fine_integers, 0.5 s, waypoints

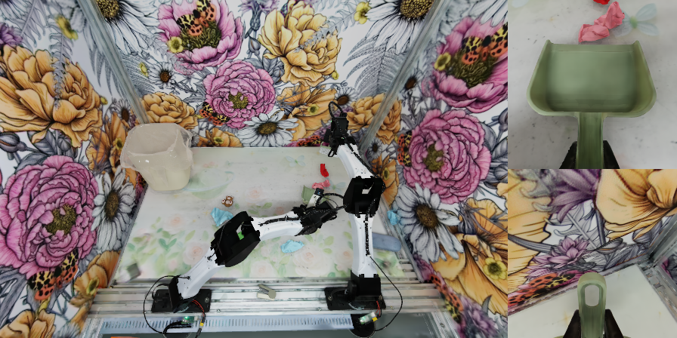R 683 -363 166, 79 -34 -52, -39 -92 1, 18. L 319 -197 64, 67 -29 -68, -42 -91 -2, 19. Camera -125 56 884, 64 -1 -77, -1 -100 0
68266,-36273,16562,25248,-5018,14203,1759,31861,-19650,6388,26794,-5937,11783,1900

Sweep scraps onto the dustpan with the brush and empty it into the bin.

68263,-36298,16562,25244,-5017,14216,0,31905,-20635,4305,26877,-5552,11939,0
